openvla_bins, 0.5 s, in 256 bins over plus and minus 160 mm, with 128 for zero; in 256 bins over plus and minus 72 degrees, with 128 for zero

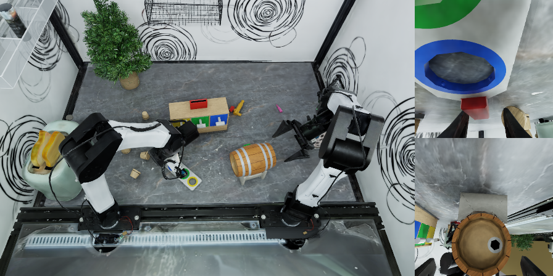R 257 32 866, -71 52 48, 31 84 -44, 94. L -178 64 958, -40 16 90, -70 58 -41, 39. Camera 881, 1 -51 -86

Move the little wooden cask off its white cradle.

128 128 128 128 128 128 255 137 112 109 130 131 126 108
